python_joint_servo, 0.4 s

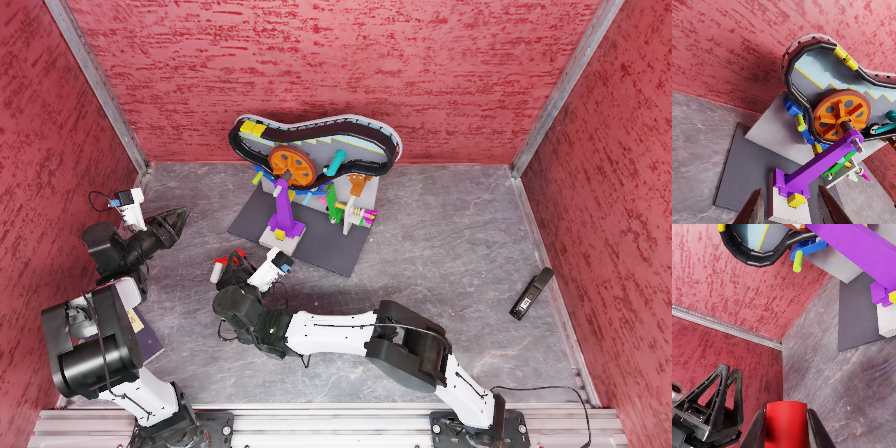R joints 72 129 91 20 53 77, 313 206 179, 94 29 -17, -1 -49 -87, 24. L joints 26 94 41 44 57 -33, 419 346 202, 84 -54 -9, -36 -67 65, 35. Camera -132 21 962, 57 -3 -82, -1 -100 3
right.servo_j([1.249, 2.252, 1.595, 0.353, 0.919, 1.345])
right.gripper.move(0.024)
left.servo_j([0.448, 1.638, 0.709, 0.772, 0.986, -0.584])
left.gripper.move(0.035)

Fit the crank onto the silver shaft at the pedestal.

right.servo_j([1.154, 2.319, 1.621, 0.605, 0.954, 1.531])
right.gripper.move(0.000)
left.gripper.move(0.034)
